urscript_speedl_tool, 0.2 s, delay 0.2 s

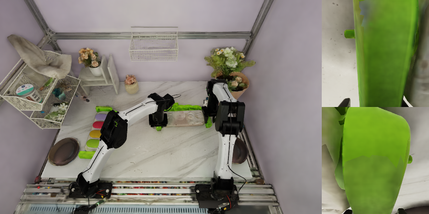R 285 838 510, 1 94 -33, 100 1 7, 43. L -23 849 481, -1 100 1, 100 1 7, 44. Camera 894, -1 81 59, 100 1 0

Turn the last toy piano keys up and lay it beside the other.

speedl(in_tool([0.001, 0.000, 0.002, 0.00, 0.00, 0.00]), a=5) # right
rq_move(234) # right
speedl(in_tool([0.000, 0.002, 0.002, 0.00, 0.01, 0.02]), a=5) # left
rq_move(232) # left
